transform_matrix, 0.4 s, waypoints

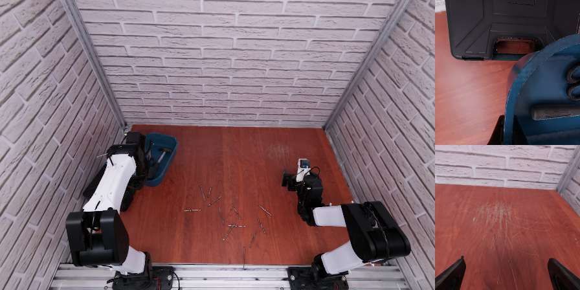R 389 -298 93, 93 -9 -35, -7 -99 9, 89. L 302 353 150, 17 18 -97, 96 -25 12, 4. Camera -106 74 887, 63 -2 -78, 0 -100 3
right matrix: 0.352 -0.065 0.934 0.389 0.062 -0.994 -0.093 -0.298 0.934 0.091 -0.346 0.093; gripper: 0.089
left matrix: 0.219 0.962 0.165 0.302 0.953 -0.247 0.175 0.353 0.210 0.119 -0.971 0.150; gripper: 0.004

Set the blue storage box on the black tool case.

left matrix: 0.023 0.991 0.135 0.269 0.980 -0.049 0.192 0.457 0.197 0.128 -0.972 0.148; gripper: 0.000
